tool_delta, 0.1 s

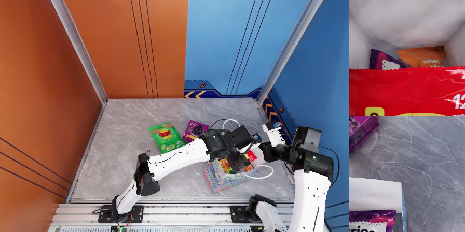R 366 617 348, -19 73 66, 96 0 28, 2. L 265 636 309, 58 79 20, 34 0 -94, 74. Camera 879, -1 77 64, 100 1 0

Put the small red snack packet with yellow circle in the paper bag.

R500500500500500500498 L513505499499505502497
